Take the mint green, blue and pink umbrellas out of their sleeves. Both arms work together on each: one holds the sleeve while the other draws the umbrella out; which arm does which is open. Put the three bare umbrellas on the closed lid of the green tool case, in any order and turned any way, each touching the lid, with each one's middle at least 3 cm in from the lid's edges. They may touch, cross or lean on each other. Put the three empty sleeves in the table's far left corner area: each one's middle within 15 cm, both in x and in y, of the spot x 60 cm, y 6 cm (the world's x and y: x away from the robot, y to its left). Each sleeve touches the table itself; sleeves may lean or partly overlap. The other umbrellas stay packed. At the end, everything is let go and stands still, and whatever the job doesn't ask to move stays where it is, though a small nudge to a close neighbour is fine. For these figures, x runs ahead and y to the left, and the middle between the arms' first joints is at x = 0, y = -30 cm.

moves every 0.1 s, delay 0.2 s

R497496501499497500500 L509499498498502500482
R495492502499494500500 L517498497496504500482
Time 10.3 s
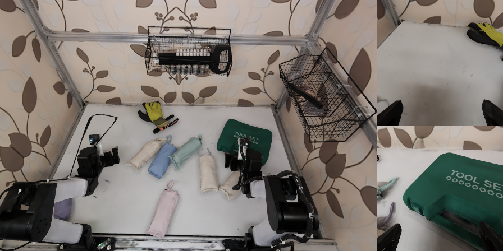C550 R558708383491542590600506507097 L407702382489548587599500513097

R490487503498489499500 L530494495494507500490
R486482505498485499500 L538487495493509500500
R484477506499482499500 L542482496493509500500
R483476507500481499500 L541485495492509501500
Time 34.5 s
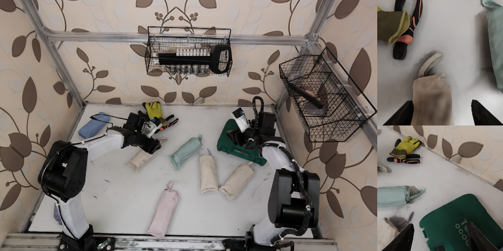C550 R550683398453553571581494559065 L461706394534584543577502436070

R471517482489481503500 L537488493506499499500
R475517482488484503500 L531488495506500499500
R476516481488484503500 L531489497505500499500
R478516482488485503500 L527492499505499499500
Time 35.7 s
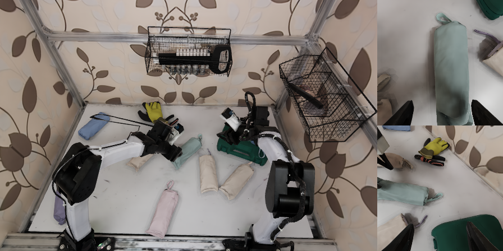C550 R539683397436555555561492579065 L485705385537583543573503432070

R486516483488492504500 L511496499503499500500
R486515483488492504500 L509495500503499500500
R487515483488493504500 L506495501503499500500
R488515483488494504500 L504495502503499500500
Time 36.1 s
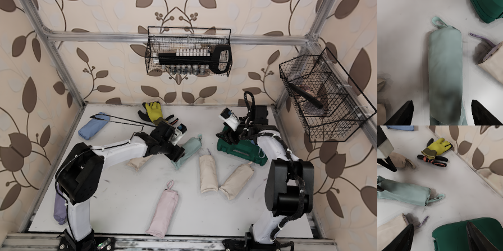C550 R538683397435555552558491581065 L488705385537583543573503432070

R489515483487495504500 L502495502503499500500
R490515484487495505500 L502495502503499500500
R490515484488495505500 L502496502503499500500
R492514485489496504500 L502496502503499500500
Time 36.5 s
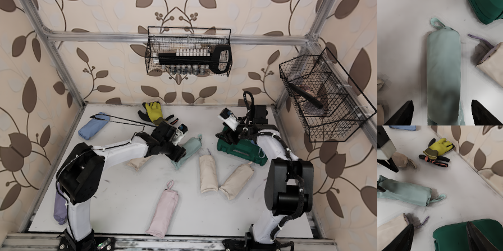C550 R537683397434555551556492582065 L489705385537583543573503432070

R494510486491498502500 L502496502
R497507489493499501500 L502496502
R499504493495500501500 L502496502
R500503496 L501496502
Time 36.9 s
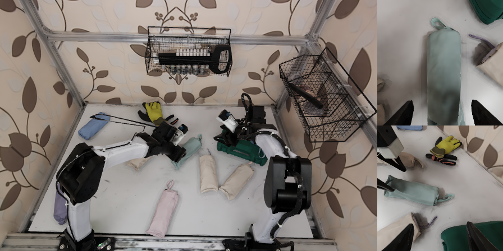C550 R535686394430556545554499584065 L489704385536582544573504432070

R501501499 L501497501
L500498500
hold
hold
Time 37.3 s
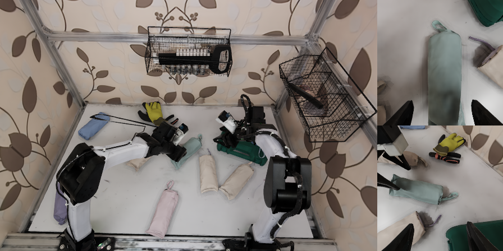C550 R534686393430557542553503585065 L489704385536582545574505433070

hold
L502508500500500500508
L504518501500500500508
L506527502500499500505
L505536501
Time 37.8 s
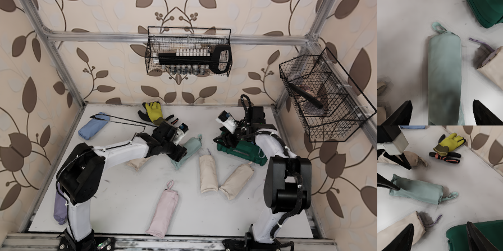C550 R534687393430557542553503585065 L490703386537581546574505433075

L502539500497499502500
L501533499497499502500
L501526500
L501522500
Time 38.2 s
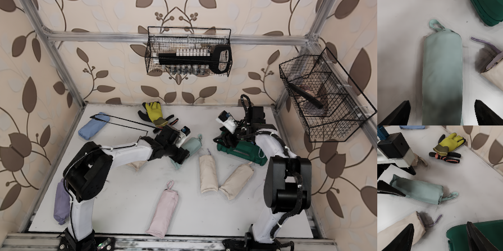C550 R534687393430557542553503584065 L492710387537580546574505433078

L500522499
L499523498
L498524497498499502500
L498524497498499502500
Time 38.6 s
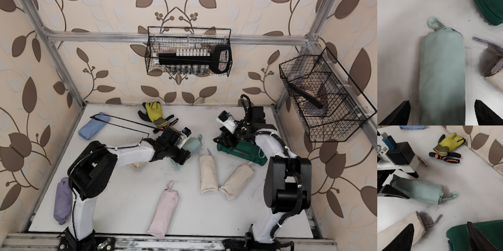C550 R534687393430557542553503584065 L493713388538580547574504433078

L498522496498499503500
L497519496498500503500
L496516496498500502500
L496515497498500502500
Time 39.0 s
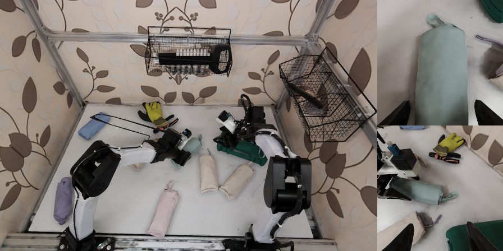C550 R534686393430557543553503584065 L494716388537580548575505434078

L495515496497500502500
L495515496497500503500
L495514496497500503500
L496511497498500502500
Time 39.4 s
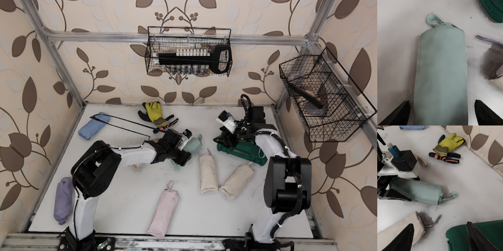C550 R534686393430557543553503584065 L494716388537580548575505434078

L497506498
L499502499
hold
hold
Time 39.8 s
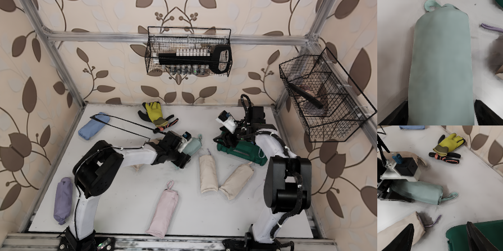C550 R534686393430557543553503584065 L493720387536581546575505434078

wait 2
R498501499500499500530 L500499501500500500494
R496500498500498500530 L500499501500500500494
R490499496500495500517 L500498501500500500488
R485499494500493500500 L501498500500500500488
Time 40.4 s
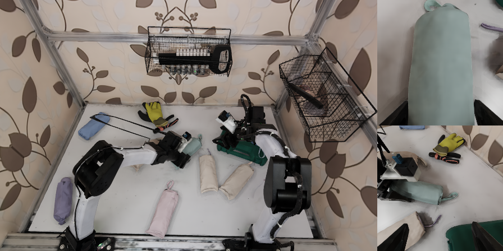C550 R534686393430557543553503584086 L493720387536581546575505434074

R479498492500491500500 L501498500500500500488
R476497491500489500500 L501498501500500500488
R476495492500489500500 L500493501500500500488
R476494491500488501500 L501488500500500500488
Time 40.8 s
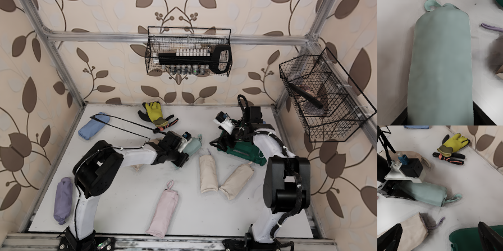C550 R531687392428558539550502587095 L493720387535581546575505434057

R477494491500489501500 L501474499499500500488
R477495490499489502500 L501459499500500499488
R481496491499490502500 L501454500501500499488
R480495491499490502500 L498442500502503497494
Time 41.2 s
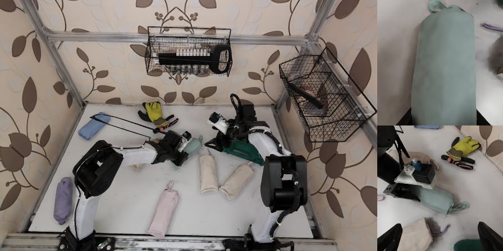C550 R525686390426558533542501591095 L492719387534583545575506434050

R479495490499489502500 L496432502504506496494
R482494491499491502500 L500435504505506494494
R481494490499490502500 L493439507507512493504
R480495489499490502500 L483449506507517493500
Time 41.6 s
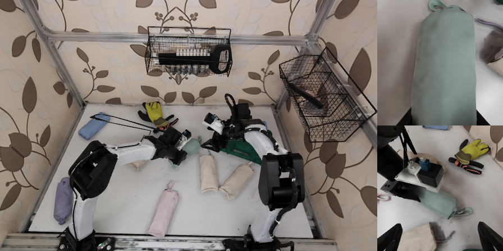C550 R520686389424559528535501594095 L490713384531586540573505432050

R476494489499488503500 L474457503506523493500
R474494488499488503500 L470462499505527494500
R474494488499487503500 L471466494505530494500
R475494487499488502500 L474468490505533494500
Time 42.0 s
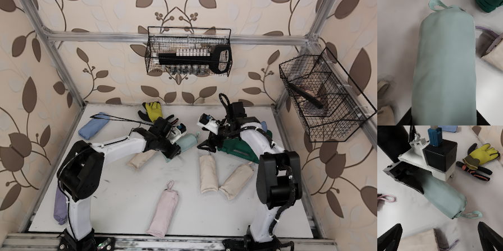C550 R514685387422559522528501596095 L483705387538585536564504424050

R476494487498488502500 L475469487505534493500
R476494486498488502500 L475467486505534493500
R475495487498488503500 L475464488505534492500
R475497486498488503500 L477460490506535491500
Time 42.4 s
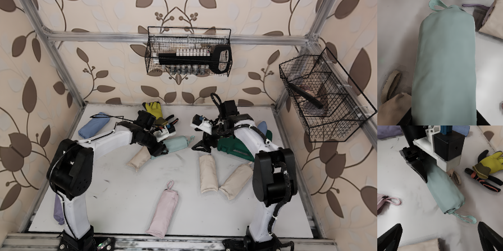C550 R507684385420559514518501598095 L471704386545586523544501410050

R468504487498490502500 L481462491506533490500
R463511489498491502500 L483472488504530491500
R469509492498494502500 L491484485500523493500
R473512498499497502500 L498490484498517494500
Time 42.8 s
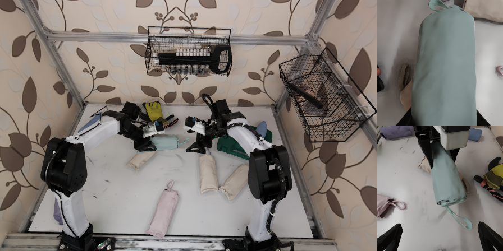C550 R499685382419559506508501600095 L461696387552584514518504402050

R477512501 L504489487498511493500
R478514501 L506485491500508492500
R479517499 L506483494500506492500
R482516499 L505483497500504492500
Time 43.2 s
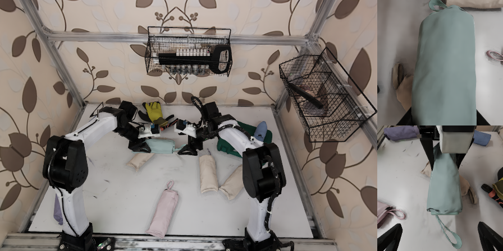C550 R491687382418557503504500600095 L459697385553585504504503400050

R487513501 L505483498500503492500
R490511501 L505485498500503492500
R491511500 L505486497500502492500
R490512498 L506486497500502492500
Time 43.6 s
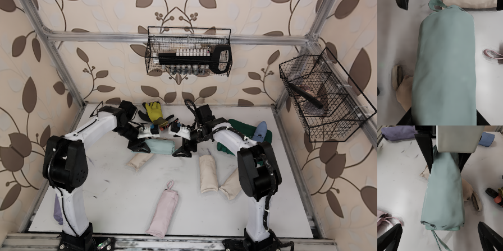C550 R485691382418557503504501600095 L458696384553585503501503400050

R490513497 L506487498500502493500
R490513497 L505488498500501495500
R493511498 L504491499501501496500
R496509498 L502495499
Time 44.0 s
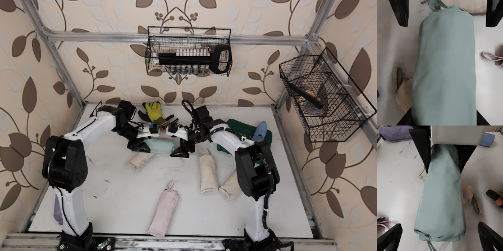C550 R483692382418557503504500600095 L459695384557582502500503400050

R497508498 L500497499
R498508498 L499498499
R498508497 L499498499
R498508497 L499498499
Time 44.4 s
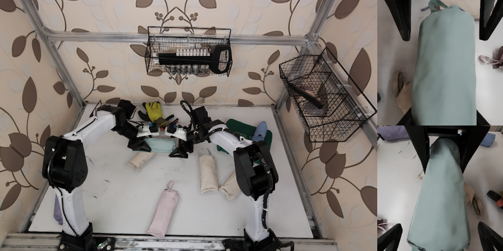C550 R482693382418557504505500600095 L460694384559581502500502400050

R498507497
R499504498
hold
hold
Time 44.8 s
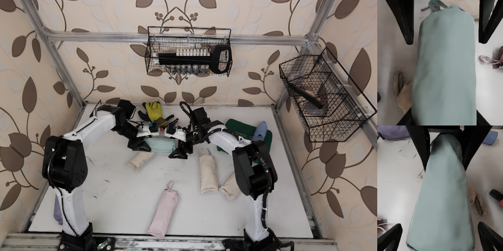C550 R482695382418557503504502600095 L460693384559581502500503400050

hold
L499502500
L500502501
L500502501
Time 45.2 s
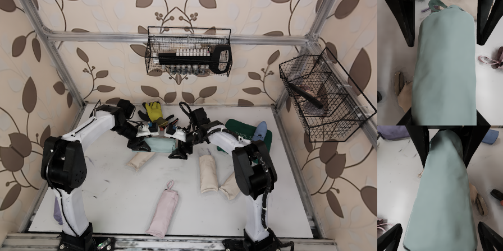C550 R481695381418557502504502600095 L460693384559580502500503400050

L500502501
L500502501
hold
hold
R500500500499500500460
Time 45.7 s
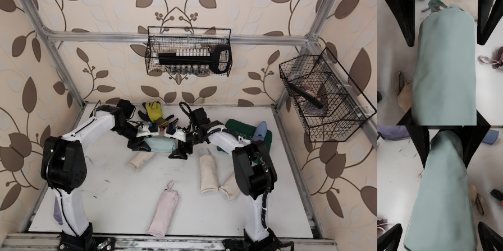C550 R481695381418557502504502600095 L460693384559580502500503400050

R500500501499500500460
R500500501499500500460
R500500501500500500460
R500499501500500500460
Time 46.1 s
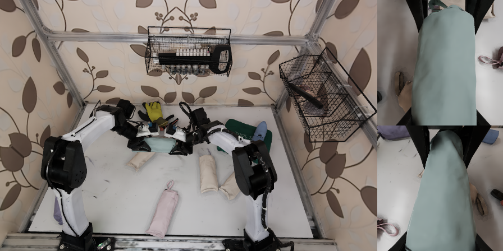C550 R481695381418557502504502600054 L460693384559580503500503400050

R500499501500500500460
R503499501500500500460 L497501500
R505499501 L494501500
R517499501 L483501500
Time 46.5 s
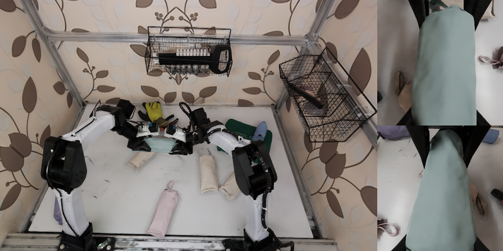C550 R482695381418558502504502600052 L460693384559580503500503400050

R526499499 L471501500
R539499499 L459501500
R547498497 L454500497
R550496495 L455499494
R551493494 L456498492498502500500
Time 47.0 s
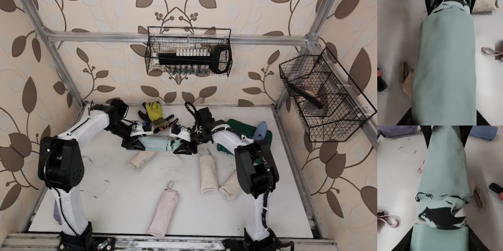C550 R488696382418557502505504600052 L452693386559581505502505400050

R547489495503503500490 L463498495498501499500
R541485496504506501490 L469499498498499499500
R533478500506512503490 L477500506498495499500
R528473506508517503490 L482503511498491499500
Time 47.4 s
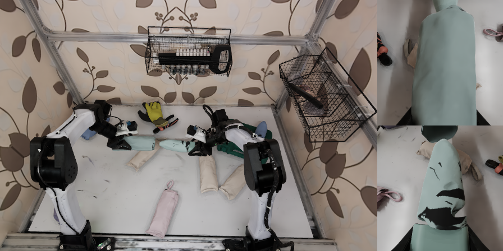C550 R505701382420560502510509599052 L437693387558581507505505400050

R525471512509522503490 L485505515497488499500
R525472519510525503490 L485507518497486499500
R527473523510527503490 L485509520496484499500
R528473525511528503490 L484511522496483499500
